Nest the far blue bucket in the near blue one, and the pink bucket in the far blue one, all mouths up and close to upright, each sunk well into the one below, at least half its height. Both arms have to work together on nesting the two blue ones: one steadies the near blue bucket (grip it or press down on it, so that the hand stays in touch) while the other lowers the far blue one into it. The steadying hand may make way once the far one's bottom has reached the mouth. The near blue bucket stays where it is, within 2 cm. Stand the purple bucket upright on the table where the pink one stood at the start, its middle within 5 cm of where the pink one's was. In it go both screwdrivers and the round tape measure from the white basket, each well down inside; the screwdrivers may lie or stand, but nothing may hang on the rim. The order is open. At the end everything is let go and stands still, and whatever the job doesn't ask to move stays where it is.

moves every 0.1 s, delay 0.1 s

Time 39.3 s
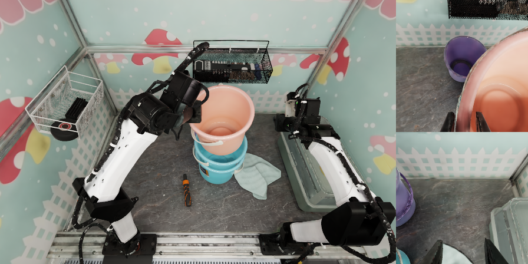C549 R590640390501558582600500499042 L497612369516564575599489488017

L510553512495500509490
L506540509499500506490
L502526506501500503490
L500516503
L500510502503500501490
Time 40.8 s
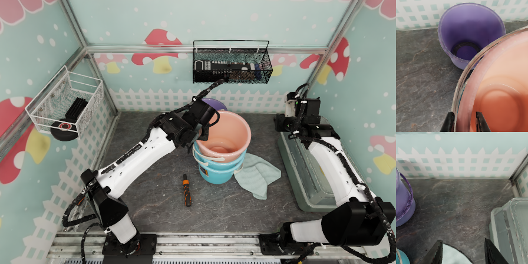C549 R590640390501558582600500499042 L502637372511570571599497487017

L501504502
L501504501
L501504501
L500504501
L500504502
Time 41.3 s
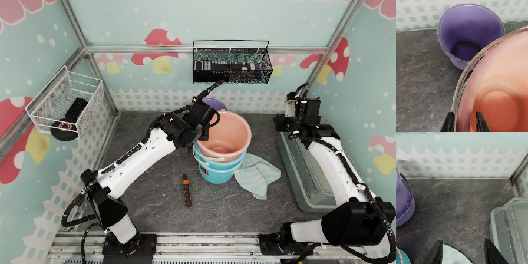C549 R590640390501558582600500499042 L502637372511569571599497487017

L499504502
L500504502
L500504502
L499504502
L499504502
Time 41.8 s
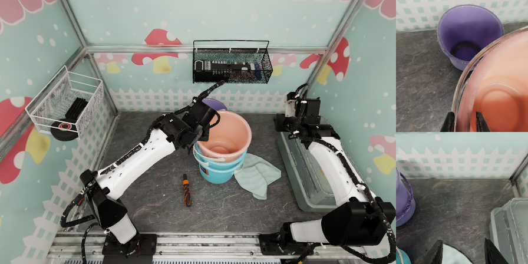C549 R590640390501558582600500499042 L502637372512569572599497487017

L499504502
L499503502
L499503501
L499503501499499501526
L499503501499499501526
L500503500499500501521
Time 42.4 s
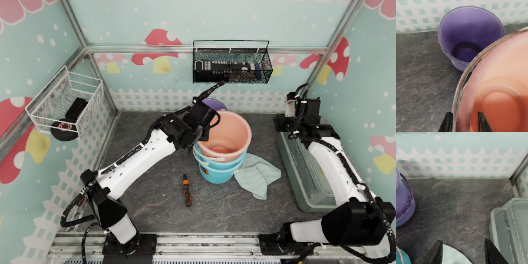C549 R590640390501558582600500499042 L502637374509567574599499489041

L500503496497501500500
L500502495497502499500
L500502495497502499500
L499491491497502499500
L499479487497502499500
L498463483
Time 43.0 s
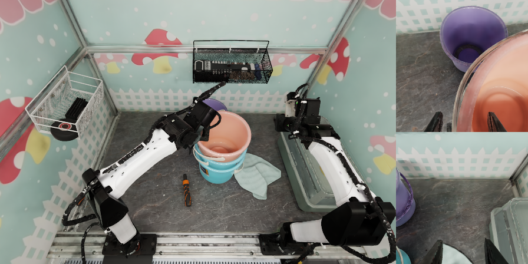C549 R590640390501558582600500499042 L502636373509569572599499489041

L499454481
L493463490
L485476501496499501500
L480497516495498503500
L477510528494498503500
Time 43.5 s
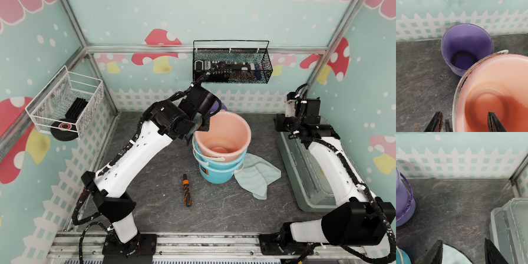C549 R590640390501558582600500499042 L500619372512566574599494489041

L478515532495499502500
L484515535497501500505
L489512536499502499505
L492513538500502498500
L493518541
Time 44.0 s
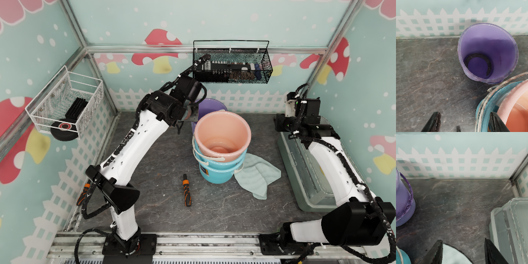C549 R590640390501558582600500499042 L490626386506570571600497495046

L494520542500502498500
L495520542500502498500
L498521541501501498505
L500523540501501498505
L501521540502501498500
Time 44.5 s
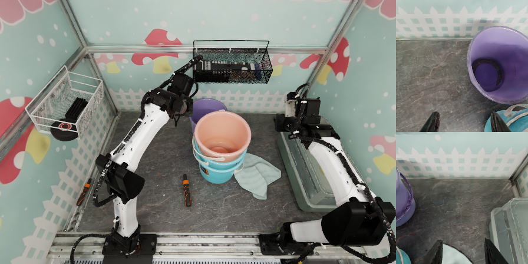C549 R590640390501558582600500499042 L486638402504573568600497498050

L505523537502500498500
L508523534503500498500
L511519529504500498500
L510513524504499497500
L507509518503499498500
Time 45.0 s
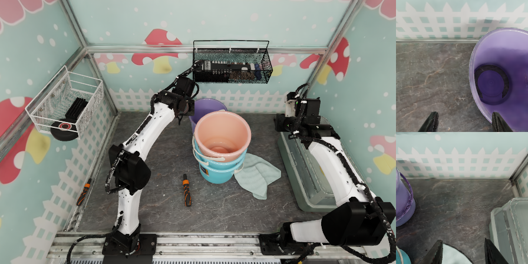C549 R590640390501558582600500499042 L488647411503573569600497499050

L506510515503499498500
L505508513503499499500
L505507512503499499500
L505508512502498499500
L504510511
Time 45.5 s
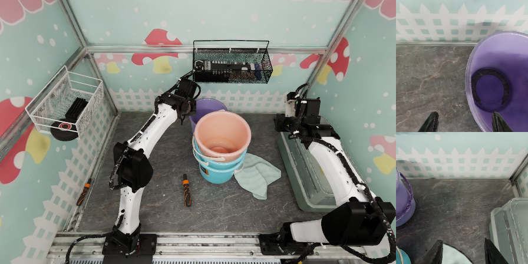C549 R590640390501558582600500499042 L489651415503572570600496499050

L503510510
L503507510
L503503509503498499500
L502503508
L501503506
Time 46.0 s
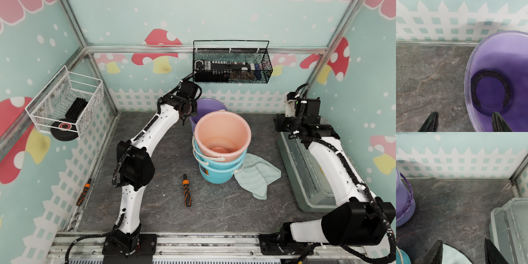C549 R590640390501558582600500499042 L490653417502571570600496501050

L501504505
L501504504
L501503504
L501503503
L501503502
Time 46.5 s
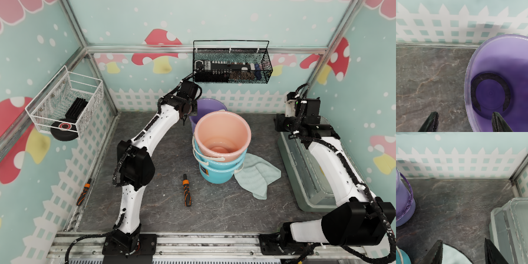C549 R590640390501558582600500499042 L490653418502571571600496502050

hold
hold
hold
hold
L501509505
L502519511
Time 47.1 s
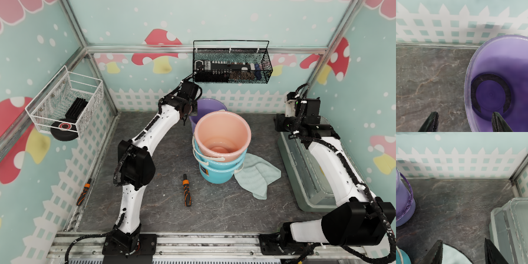C549 R590640390501558582600500499042 L490654418502570571600496502050

L503526516
L502528518
L502521516
L501513513
L499507512
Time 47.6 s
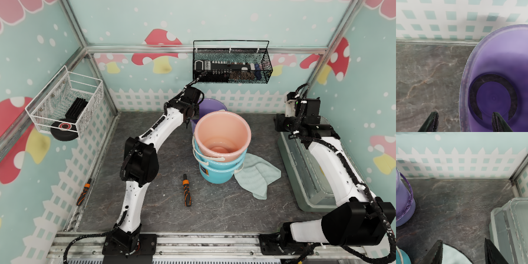C549 R590640390501558582600500499042 L493665423501572570600497502050

L498505511
L497506510
L497507509
L498506508
L498505508
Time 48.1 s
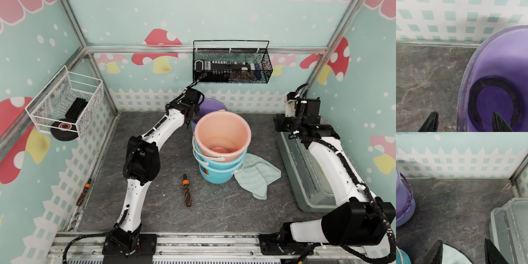C549 R590640390501558582600500499042 L493669426501571570600496503050

L498504507
L498501506
L498499505
L498498504
L498497503
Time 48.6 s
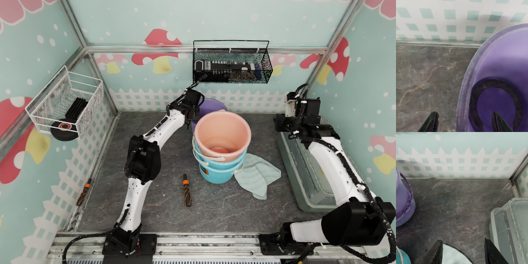C549 R590640390501558582600500499042 L493670427501571570600496503050

L498497503
L498496503
L498496503
L499497502
L501496501
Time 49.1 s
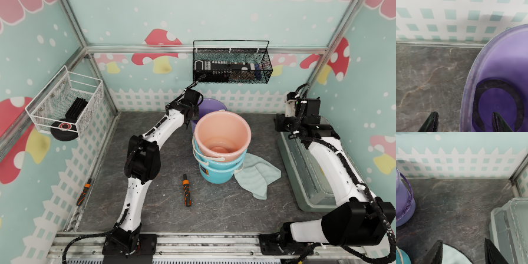C549 R590640390501558582600500499042 L492670427501571570600496502050

L502496501
L502496501
L501497501
hold
hold
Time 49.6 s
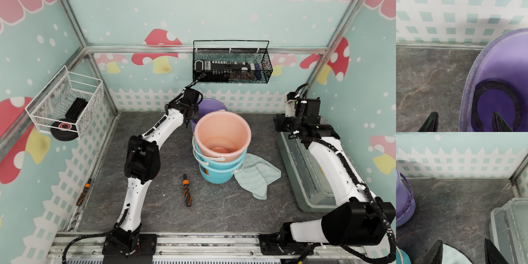C549 R590640390501558582600500499042 L492669428502570571600495501050

hold
L500501499499500500460
L500501499499500500460
L500501499499500500468
L499501499499500501488
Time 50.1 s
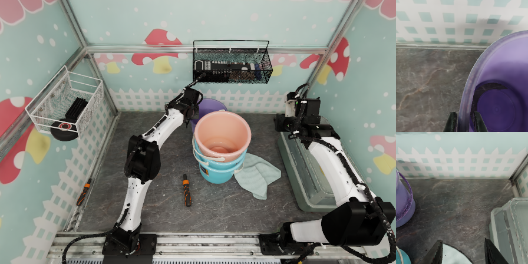C549 R590640390501558582600500499042 L493669428503570571600495501013

L499501499499500501489
L499501499499500501489
L498489498
L497476498500499500490
L486473500500495500490
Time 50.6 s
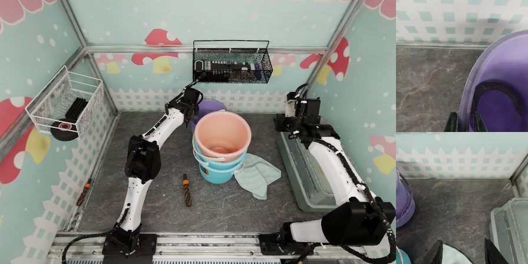C549 R590640390501558582600500499042 L492668428502572570600497501012

L475473501501491498490
L462481501502487498490
L451489502502483499490
L458489500503485499490
L459480494505484498490
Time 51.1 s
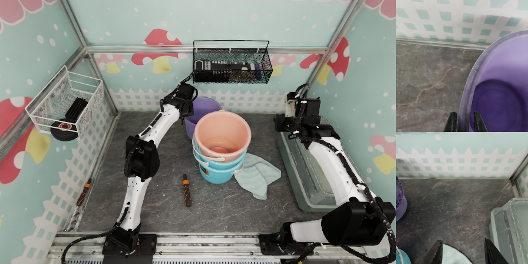C549 R590640390501558582600500499042 L481668429493574566599497513013

L458474489506484499490
L451473486507482499490
L458473490507485499490
L457473489507484499490
L458474487508484499490
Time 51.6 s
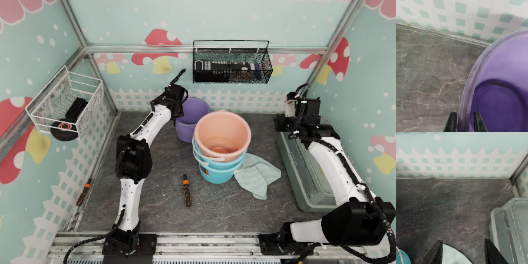C549 R590640390501558582600500499042 L467667425482575564596499529012

L455474482508483499490
L463473485508486500490
L460473486508485500490
L459474485508484499490
L455475481508483499490
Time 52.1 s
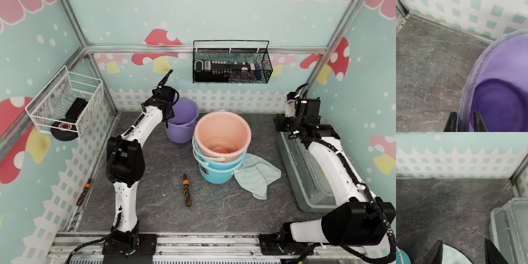C549 R590640390501558582600500499042 L452667419471575560590499544012

L462473485508485500490
L461474484508485500490
L461475482508485500490
L456477478507483500490
L463475483508486500490
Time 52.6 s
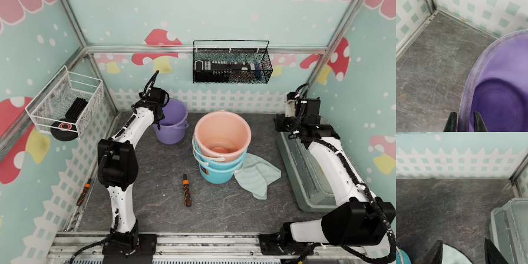C549 R590640390501558582600500499042 L439667414463575555583500556012

L462476482508485501490
L461479479507485501490
L456480477507483501490
L463479481507486501490
L465481482508486501490
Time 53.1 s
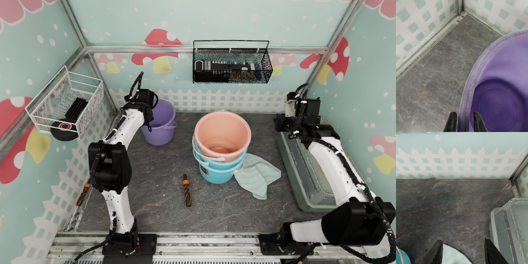C549 R590640390501558582600500499042 L424667408453574548571500570012

L470483484507488501490
L472486484507488501490
L473484487508489502490
L476485487507490502490
L483484490506492502490
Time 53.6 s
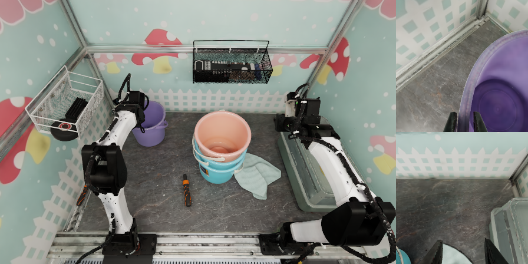C549 R590640390501558582600500499042 L416668404449574544565499576012

L487487492506494503490
L490490493506495503490
L492493493506496502490
L492495493505496502490
L492497493504496502490
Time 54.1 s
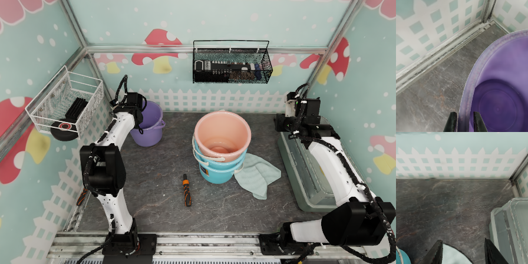C549 R590640390501558582600500499042 L415668404448573544563498578012

L491499493503496502490
L492498492503496502490
L492498491502496502490
L493497491501497501490
L493497491501497501490
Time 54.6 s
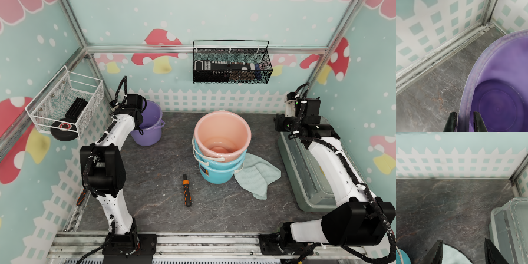C549 R590640390501558582600500499042 L414669404447572545562496578012

L493497491501497501490
L494497491501497501490
L494497492500497501490
L495497494
L497497495
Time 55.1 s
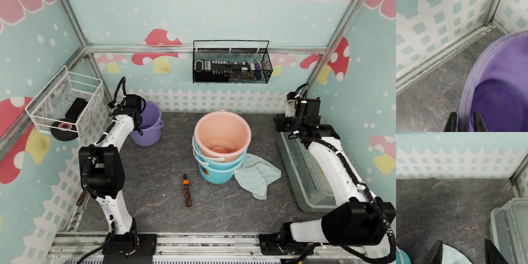C549 R590640390501558582600500499042 L413669403446571545560496580012

L499497496
L500497497
L500497499
L501497501
L501498502
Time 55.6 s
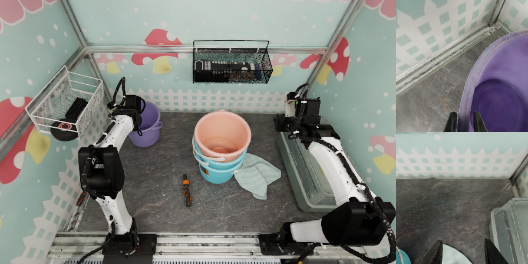C549 R590640390501558582600500499042 L412669402445571543559497580012

L501497502
L501498502
L501497502
L501498502
L501498502
L501498502
L501498502501501500531
L501498501501501500531
L501498501501501500523
L501499502
L501501502
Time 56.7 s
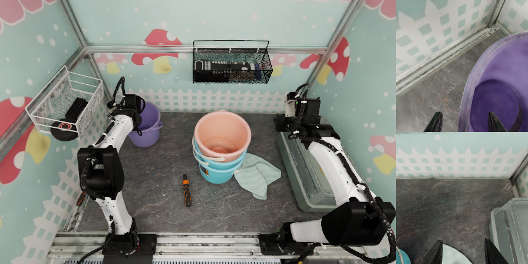C549 R590640390501558582600500499042 L412668402445571544559496580042

L501502502
L504490499
L508477495
L512462491
L513452488
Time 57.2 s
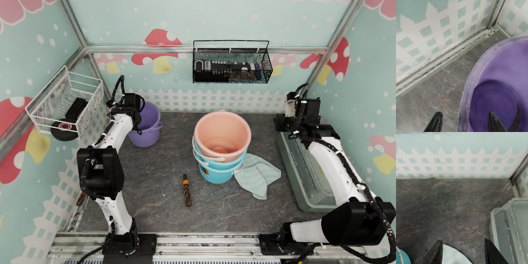C549 R590640390501558582600500499042 L412663402445570545560496580042

L522460478497504497500
L528474469493509495500
L524492470491508495500
L528506471490511493500
L533517472489513492500
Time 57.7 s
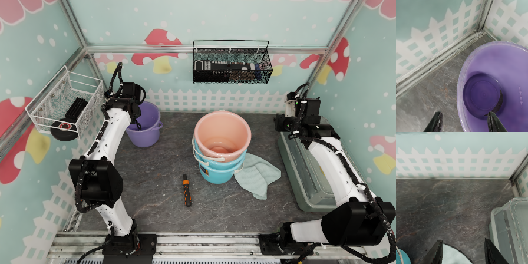C549 R590640390501558582600500499042 L420648395451572549565492576042

L538523469488516491500
L540527468488517491500
L540528470489517491500
L540530470490517491500
L531525479491513493500
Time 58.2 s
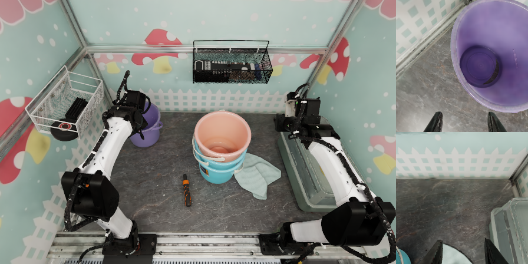C549 R590640390501558582600500499042 L434655382469581549578493562042

L530525480492513492500
L532526480492513492500
L537532474491515491500
L531525480493513493500
L531524481494513492505
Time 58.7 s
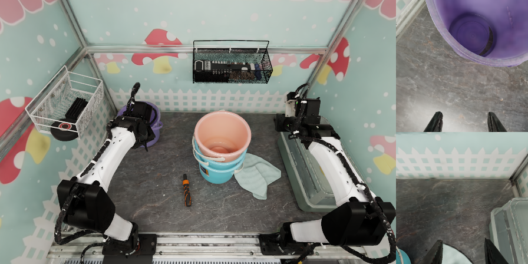C549 R590640390501558582600500499042 L444663375481587546585491552042

L532525481494513492505
L537530477493515491500
L531524481494512493500
L531524481494512492500
L532524480494513492500
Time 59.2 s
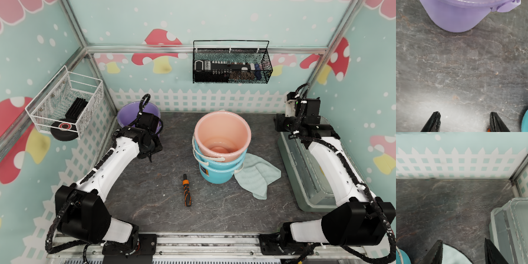C549 R590640390501558582600500499042 L454671367496590543591486539046

L536529475493515491500
L530524480493512493500
L531524480494512492500
L533524479494513492500
L536529473492514491500
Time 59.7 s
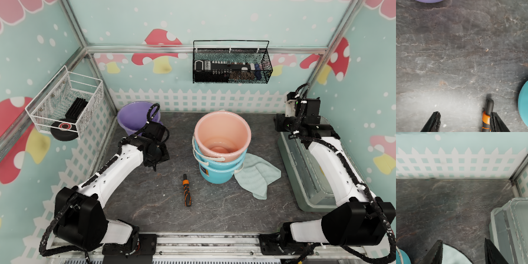C549 R590640390501558582600500499042 L464678360507592538594481528046

L529524478493512492500
L529523479494512492500
L530522479494512492500
L532523477494513492500
L529521479494511493500
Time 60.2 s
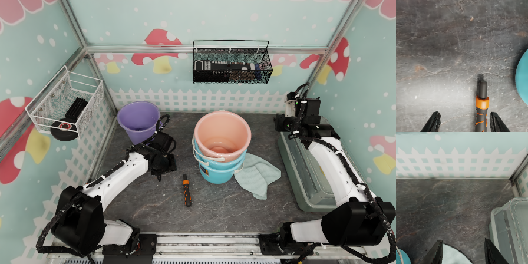C549 R590640390501558582600500499042 L475687352520593530596475514046

L521517484495508494500
L517515486495507495500
L515514487495506496500
L514515486495506496500
L513515486494506497500
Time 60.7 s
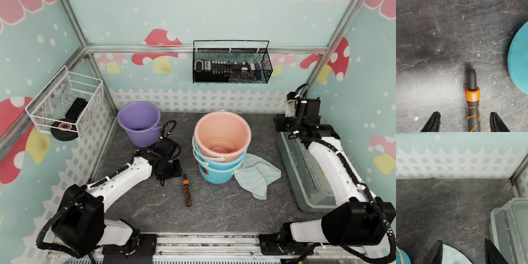C549 R590640390501558582600500499042 L480689349527592527595470509046

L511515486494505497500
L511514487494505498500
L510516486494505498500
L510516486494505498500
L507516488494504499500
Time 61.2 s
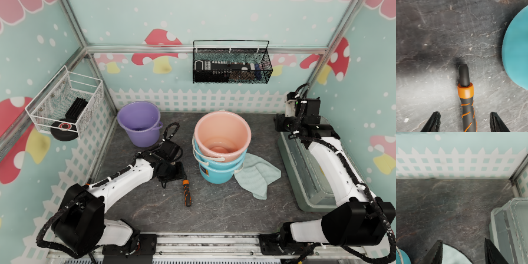C549 R590640390501558582600500499042 L483691347530592525594467505046

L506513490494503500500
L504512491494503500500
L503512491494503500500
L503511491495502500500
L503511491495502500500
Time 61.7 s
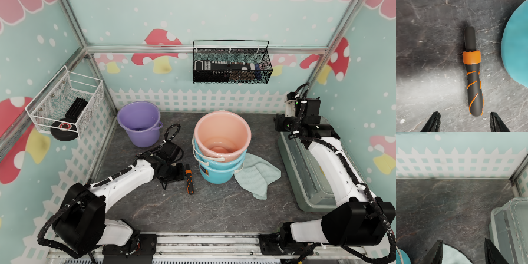C549 R590640390501558582600500499042 L484692347531592524594467504046

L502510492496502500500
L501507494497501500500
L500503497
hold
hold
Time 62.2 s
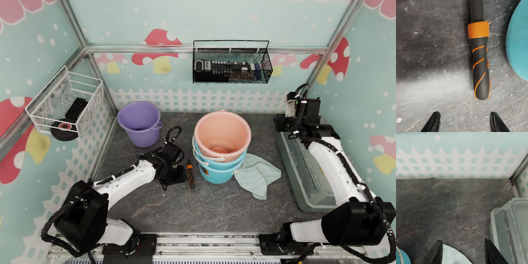C549 R590640390501558582600500499042 L484694345532593520594467504046

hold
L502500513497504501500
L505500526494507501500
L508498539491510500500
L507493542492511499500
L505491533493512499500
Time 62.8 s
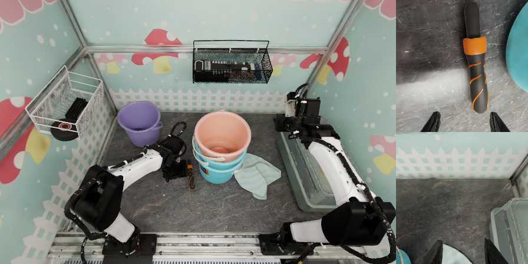C549 R590640390501558582600500499042 L487696355532594510595468500046

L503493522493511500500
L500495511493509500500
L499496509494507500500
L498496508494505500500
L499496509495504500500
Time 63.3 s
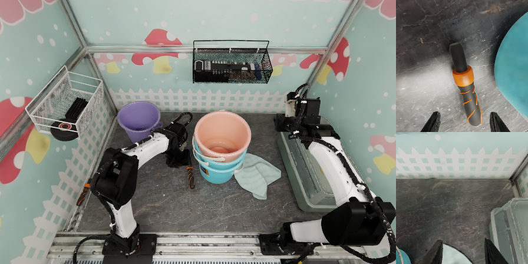C549 R590640390501558582600500499042 L489695363533594501594467492046

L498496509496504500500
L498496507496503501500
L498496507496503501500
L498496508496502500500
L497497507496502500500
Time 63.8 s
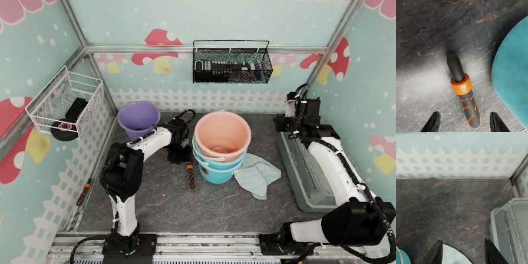C549 R590640390501558582600500499042 L491695367532595497594468488046

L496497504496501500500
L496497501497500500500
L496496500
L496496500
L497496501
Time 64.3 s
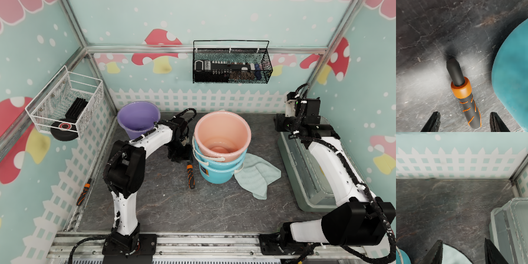C549 R590640390501558582600500499042 L490695368532595495594467487046

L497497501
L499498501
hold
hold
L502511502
